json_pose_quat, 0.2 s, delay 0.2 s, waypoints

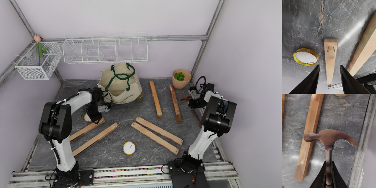R 374 -450 67, 41 13 -90, 14 -99 -8, 13. L 321 225 60, -9 13 -99, -84 -55 0, 48. Camera -135 -24 855, 63 -7 -77, -10 -99 2
{"right": {"position": [0.374, -0.450, 0.067], "rotation": [0.055, -0.973, -0.062, -0.216], "gripper": 0.013}, "left": {"position": [0.321, 0.225, 0.060], "rotation": [0.035, -0.877, 0.474, 0.068], "gripper": 0.048}}

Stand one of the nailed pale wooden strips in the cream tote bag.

{"right": {"position": [0.373, -0.460, 0.045], "rotation": [0.048, -0.977, -0.047, -0.204], "gripper": 0.000}, "left": {"position": [0.320, 0.225, 0.059], "rotation": [0.031, -0.875, 0.477, 0.071]}}
